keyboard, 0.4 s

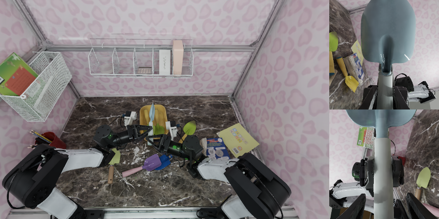R -65 590 312, -94 -2 33, 6 97 24, 61. L -68 575 358, 95 -8 30, 0 -97 -26, 21. Camera 803, 0 77 64, 100 0 0

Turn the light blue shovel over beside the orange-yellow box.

R> d41 f16 s20 i3 q1 l6 L> a42 f25 w7 k3 q7 j7 x21
